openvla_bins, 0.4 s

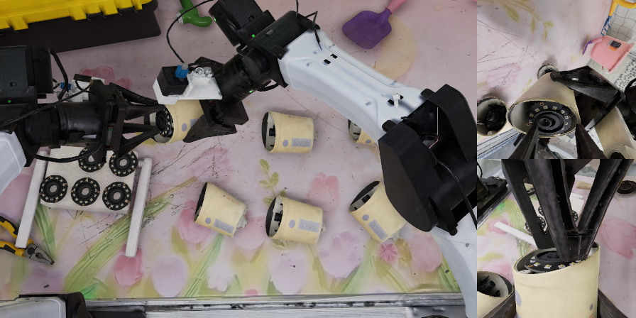R -83 -61 821, -73 47 50, -34 -88 34, 62. L -127 -59 780, 82 -10 56, 26 -81 -52, 39. Camera 861, -7 -33 -94

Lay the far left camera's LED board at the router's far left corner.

128 128 128 128 128 128 57 128 129 128 128 128 127 107
